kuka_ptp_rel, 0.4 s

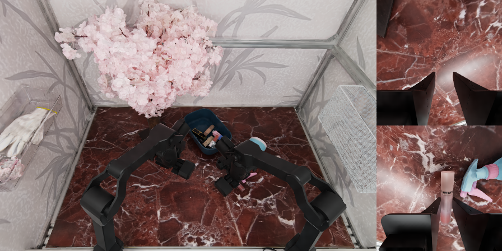R joints 34 102 72 -59 7 -4, 276 -142 61, 8 -9 -99, 62 -78 12, 15. L joints -32 105 87 -67 -1 -2, 306 116 106, 8 -4 -100, -49 -87 -1, 28. Camera -113 56 874, 64 -1 -77, 0 -100 1

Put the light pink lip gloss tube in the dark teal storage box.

R: GRIP(0.0)
L: PTP_REL {A1 0.24, A2 -1.17, A3 -0.64, A4 -1.45, A5 0.26, A6 0.09}
L: GRIP(28.3)
